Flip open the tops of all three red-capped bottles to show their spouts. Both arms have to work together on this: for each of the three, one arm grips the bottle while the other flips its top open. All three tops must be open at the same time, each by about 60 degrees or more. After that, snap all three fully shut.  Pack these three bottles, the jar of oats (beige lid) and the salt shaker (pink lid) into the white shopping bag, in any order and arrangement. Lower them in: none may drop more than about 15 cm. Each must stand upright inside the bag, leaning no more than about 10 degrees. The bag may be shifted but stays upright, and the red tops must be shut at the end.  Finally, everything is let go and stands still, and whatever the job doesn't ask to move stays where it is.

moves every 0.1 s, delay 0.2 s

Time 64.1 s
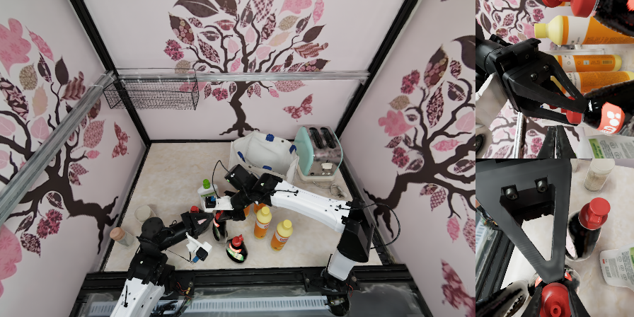C549 R480669323435575486477499597027 L476660322585508552493600496000

R495490502502500505500
R491476503504500509500
R490475503503499510500
R491476503503499509500
R500466504504499505500
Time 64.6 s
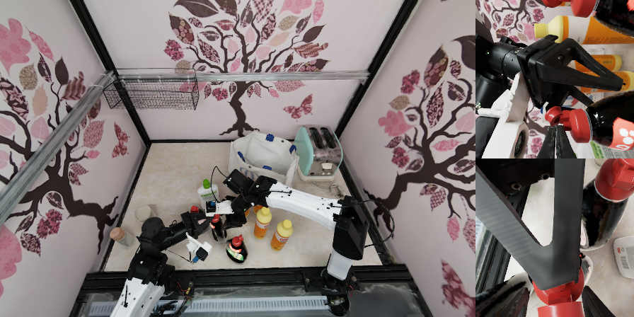C549 R482677322443580483478505597055 L476660322585508552493600496000

R510458505504499501500
R518453506503501497500 L495494500500498499500
R526458503502502494500 L490487500501496499500
R525478502500503492500 L491487500501496499500
R512490502499508492500 L483487504500494499500
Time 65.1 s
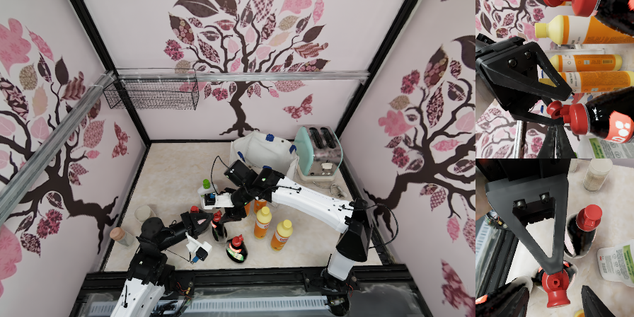C549 R481661323437576486477499597055 L475659322584508553493600497000

R498496503499512494500 L475489508498491499500
R486494505499516496500 L466486513498487499500
R475502508499518498500 L467491512498488499500
R467513512498520498500 L468500513498490499500
R464523517498521498500 L470509515496491499500
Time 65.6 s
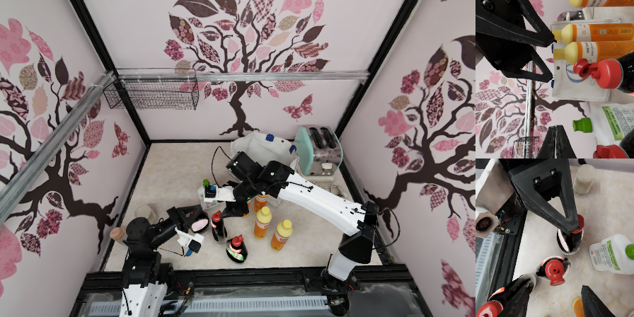C549 R482651323436577493487498599055 L464651327573504568494600500000

R471523518499517498500 L480510511496495499500
R475519518500516499500 L487514507498498500500
R478514517501514501500 L490516504499499501500
R478513516501513501500 L489520504499498501500
R479515514501511500500 L489523505498498500500
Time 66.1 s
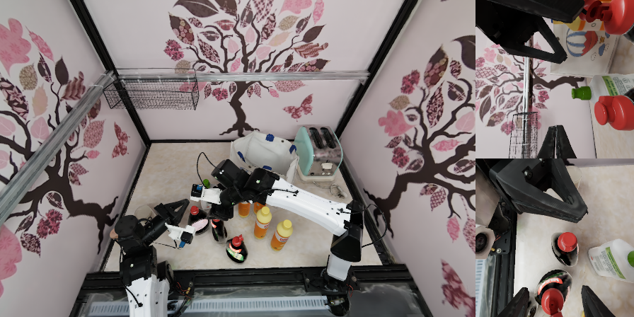C549 R472655324436577502504501600055 L453652332563506578495600497000

R482516513501509499500 L492522504498499499500
R484514513502508499500 L493518504498499499500
R486512512502507499500 L494516503
R487511512502507500500 L495515503498499500500
R487512511502507500500 L495517503
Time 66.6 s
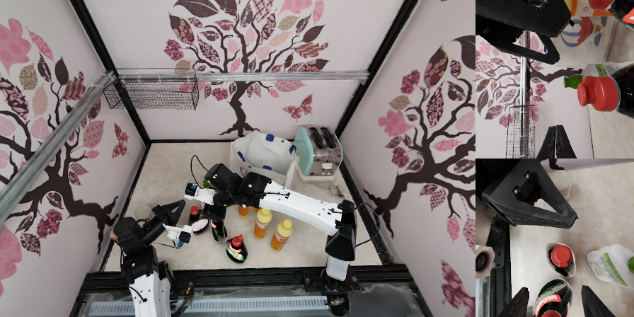C549 R467658326436576508513501599055 L449656333559506580494600496000

R487513511502507499500 L495517503497499499500
R490514510501505498500 L495516502497499499500
R492514509501504498500 L497514501
R494512509501503498500 L499512501
R495510509502503498500 L500512500
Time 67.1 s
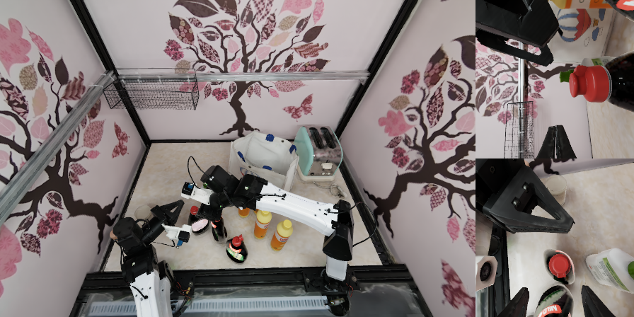C549 R464658327435575511518501598055 L447658334557507582494600496000

R495510508502503498500 L500511500498501498500
R495510508502503498500 L500511500498501498500
R496509507 L500509500
R497506504 L500504500
R499502502
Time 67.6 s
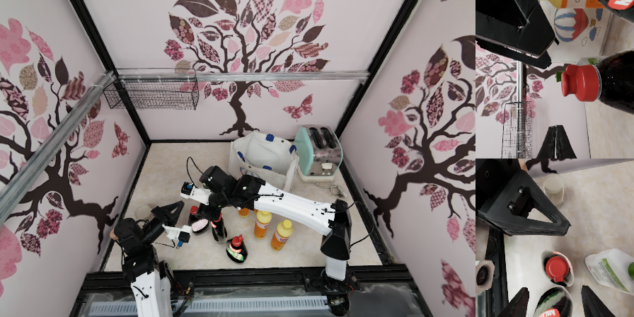C549 R463660328436576512520501598055 L447660334557508582494600495000

R499498501
R500498500
hold
hold
hold
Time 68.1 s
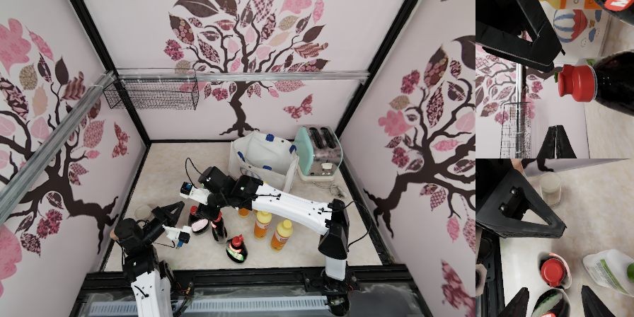C549 R462661329436576514521500598055 L447661334558507581494600495000

R495508499
R491514500
R491516500
R491520501
R493520501
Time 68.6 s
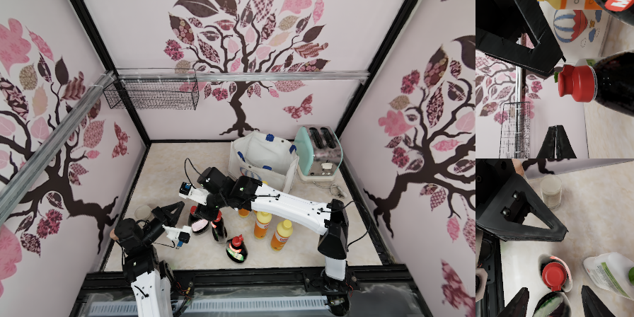C549 R461662329435575514520500598055 L447661334558507581495600495000

R495520501
R497519501
R498519500
R498519501
R498520500
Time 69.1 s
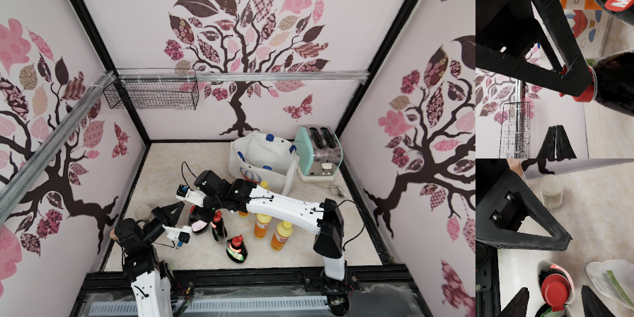C549 R458665329435575514520499598055 L447661334558507581495600495000

R498522500
R499520500498500497500
R501517500
R502514500
R502511500
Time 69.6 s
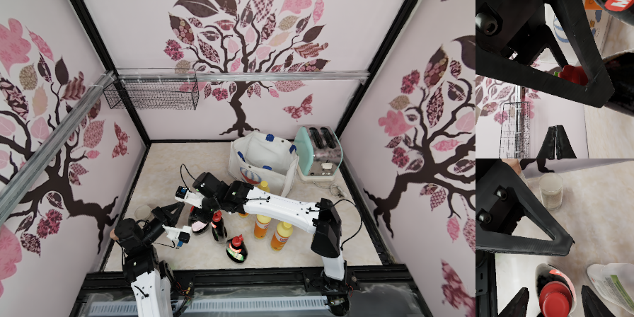C549 R456668329435575514520499598055 L447661334558507581495600495000

R502511500
R503511500
R503511500
R502509500
R501505501
hold
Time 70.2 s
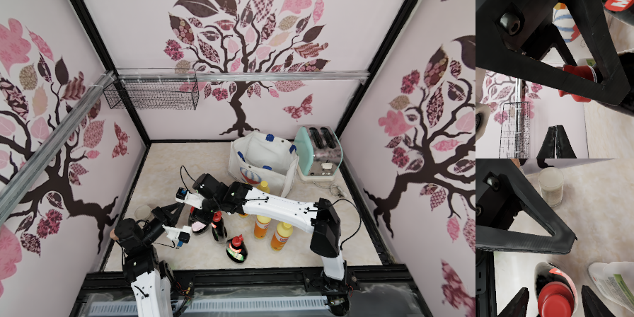C549 R457670329436576513520500598055 L447661334558507581495600495000

hold
hold
hold
R500499500501500501460
R500499500501500501460
R500498500500500501463
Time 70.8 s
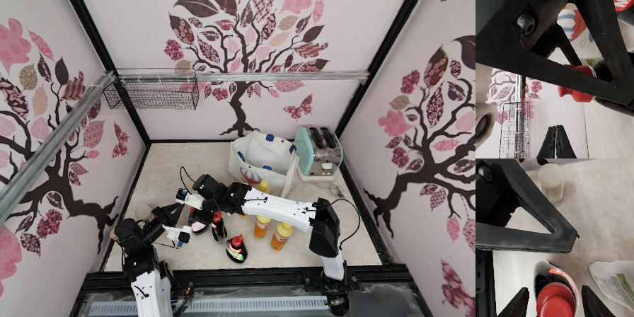C549 R457672329437576513520500598046 L447661334558507581495600495000

R502499499500500500469
R502499499500500500469
R502499499500500500470
R502499499
hold
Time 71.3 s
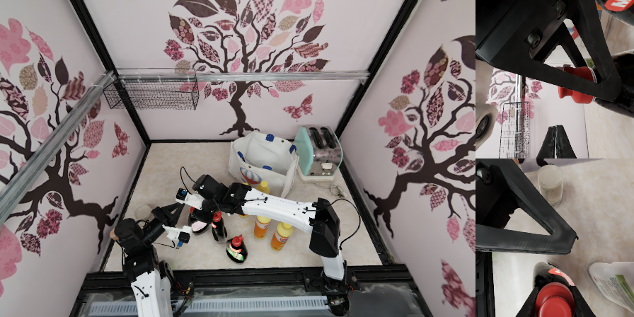C549 R456672330436576514521500598031 L447661334558507581495600495000

hold
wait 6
R501489500
R501480500
R502472503500494499490
R500464507500489500490
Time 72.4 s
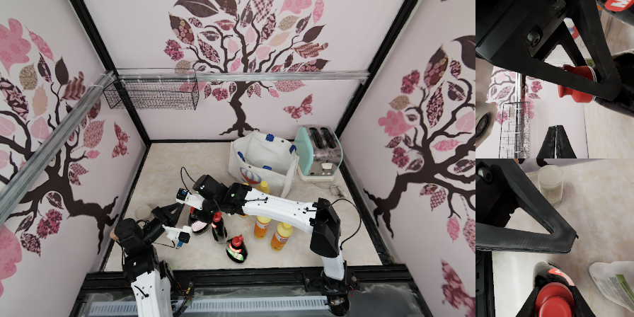C549 R457672329437576513521500598031 L447661334558507581495600494000

R493465506501489504490
R494469511502484506490
R496474511502478507490
R495478511501473508490
R496481510501473509490
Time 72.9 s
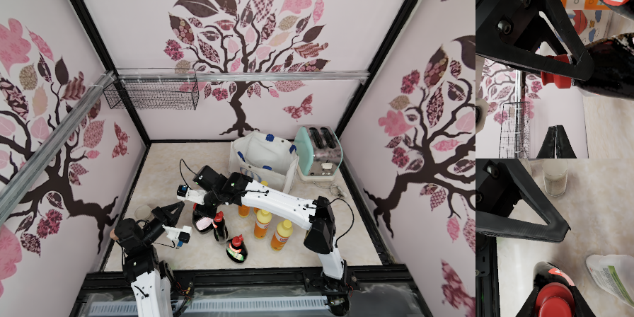C549 R460668331442581506512502599031 L447661334558507581495600494000

R494480506502475510490
R492478500502476511490
R491476498502478513490
R491476497501479514490
R492477498500480513490
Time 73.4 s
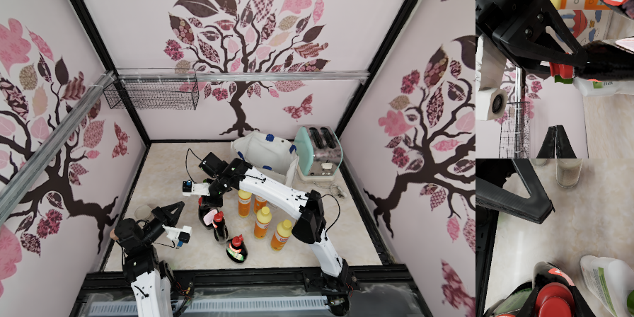C549 R464670337445583491490504599031 L447661334558507581495600494000

R491477500501483513490
R489478500501487513490
R490478497501491512490
R488477495500493511490
R487476495500494512490
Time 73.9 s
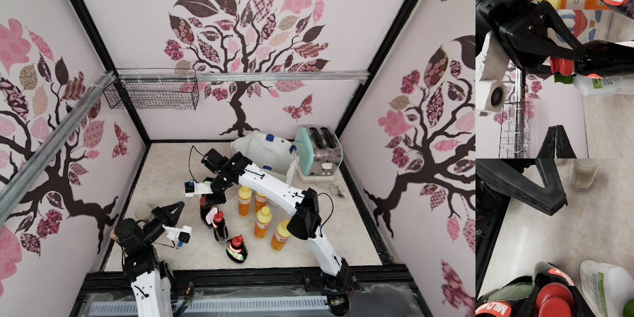C549 R465670338445582482475504597031 L447661334558507581495600494000

R487476496500494511490
R486476496500494512490
R487477497500495511490
R490484497499496509490
R493490499499498506490
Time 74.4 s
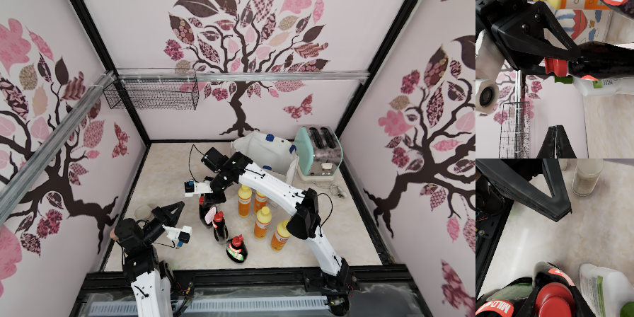C549 R464668337443580481471503596031 L447661334558507581495600494000

R496494500500499504490
R497496502
R499497502
R500498502
R500499502
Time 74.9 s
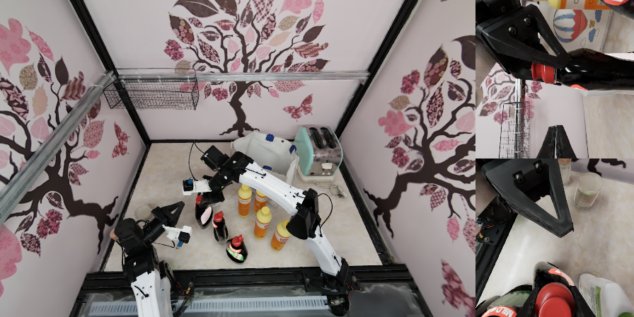C549 R462665336439576478468502595031 L447661334558507581495600494000

hold
hold
R500506500
R500512500
R501515500 L507501499500506501500
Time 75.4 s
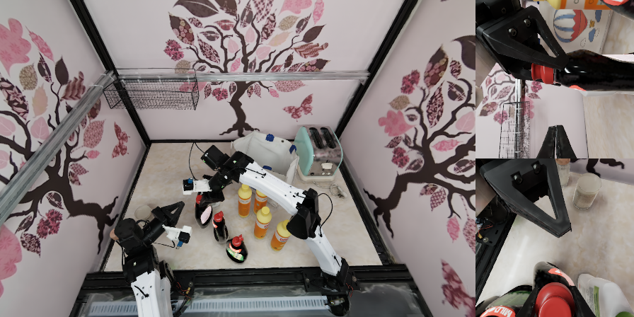C549 R462665336438576478469501595031 L447661334558507581495600494000

R503512498 L512501498500511501500
R503502499 L517501497500515501500
R502495499 L515496496502513501500
R504496498 L515491495505513502500
R505497498 L515488494506512503500
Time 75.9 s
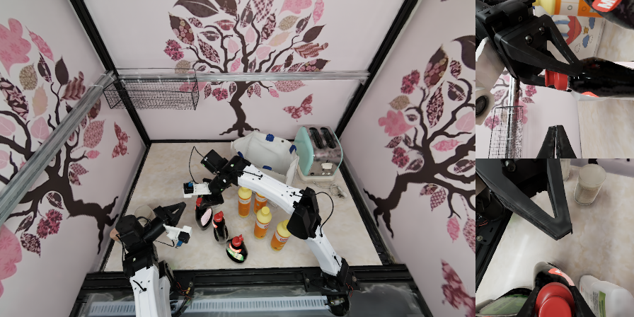C549 R461671337439576478468503595031 L448664335562511577496599489000

R506498498 L516488494506513502500
R505499497 L516487495506514502500
R506500497 L515487495506514502500
R506501498 L513486496506512502500
R505501498 L510486495507509502500
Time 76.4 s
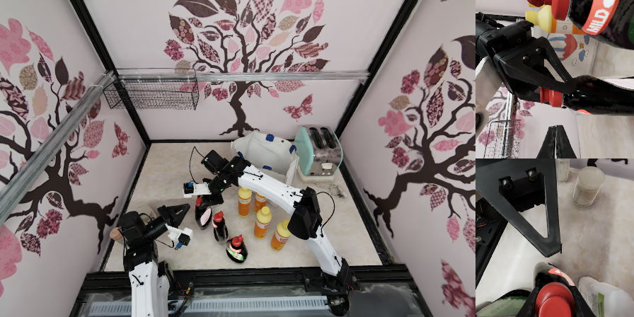C549 R460671337438575478468502595031 L452665334571511570495599489000

R505500498 L508486496507506502500
R505501498 L506486496506505502500
R506500498 L506487497506504502500
R506500498 L505487497505504502500
R505500498 L505489497504504501500
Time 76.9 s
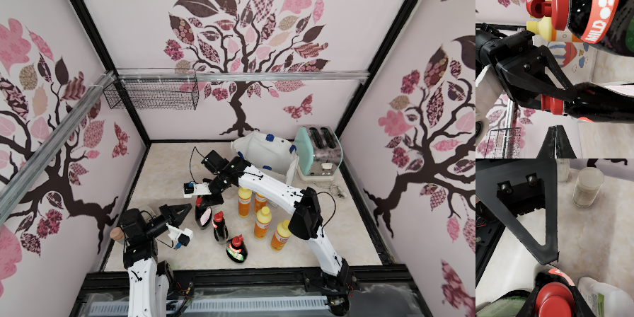C549 R460671337437575478468501595031 L454665334574510566494599491000

R505501498 L503492498503502501500
R505500498 L502498498
R504501499
R503500499
R503501500
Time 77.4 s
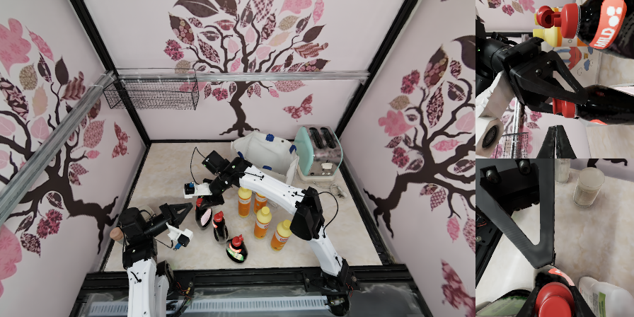C549 R461671337437575478468501595031 L455661333577509564492600496000

R503500500
R502500500
hold
hold
hold
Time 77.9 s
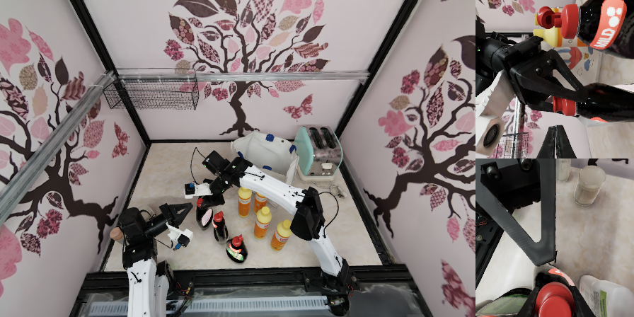C549 R462671336438575478468501595031 L455661333577509564492600496000

hold
L503503503
L507506506
L509506508
L506507509498498498500
L503505509498496498500
L501504509499496499500
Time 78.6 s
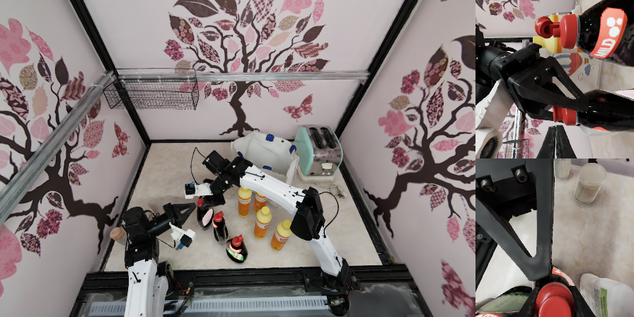C549 R462671336439576478469501595031 L458662333579508561492600497000

L501504507499496499500
R498500500 L501504507498496499500
R498500500 L501505507498496499500
L501505507498497499500
L500504507498497499500
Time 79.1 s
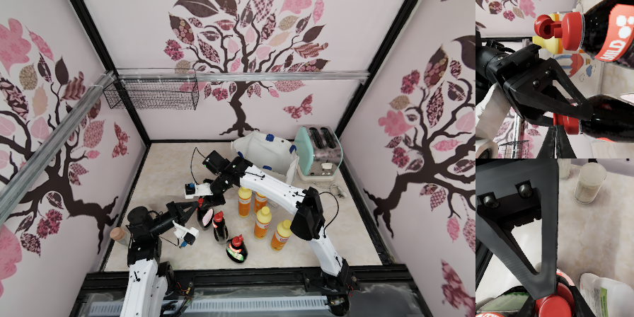C549 R462671336439576479469502595031 L461662335578508562492600497000

L500504506498497499500
L500501505498497499500
L500499505498497499500
L501497505
R498500500 L501495505
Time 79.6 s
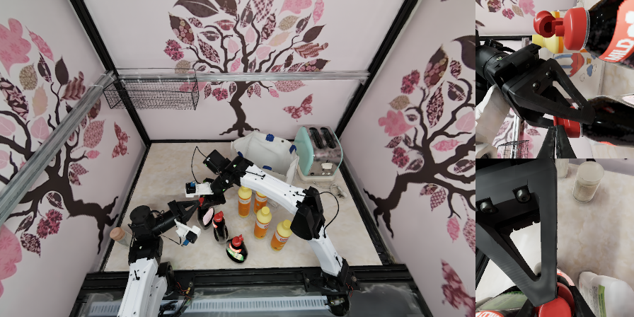C549 R463671337439576479470502595031 L461662336578508562492600497000

R498500499 L502494505
R497500498 L503493506
R497500498 L504493507
R497500497 L505495508
R497500497 L505498508
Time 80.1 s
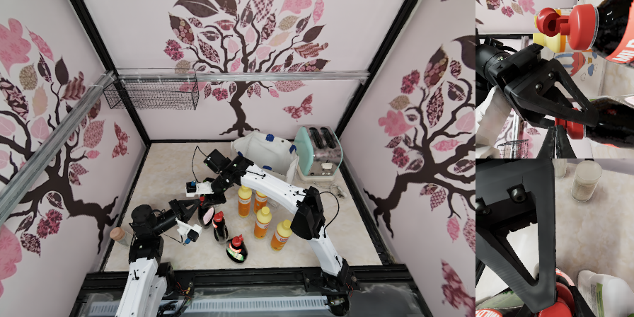C549 R463671338438576480470502596031 L462661337577509563492600496000

R497500497 L506501508
R497500497 L505504508497498499500
R497500497 L505506508496498499500
R497500497 L502508507495497499500
R497500497 L500509506494497499500
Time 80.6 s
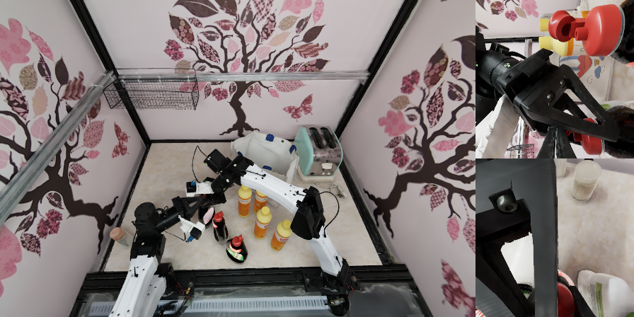C549 R463671338438576480471502596031 L466658338578506562492600500000

R498500498 L499509505494497499500
R498500498 L499509504494498499500
R498500498 L494509500494498498500
R498500498 L489509497494498498500
R499500498 L485510494494498499500
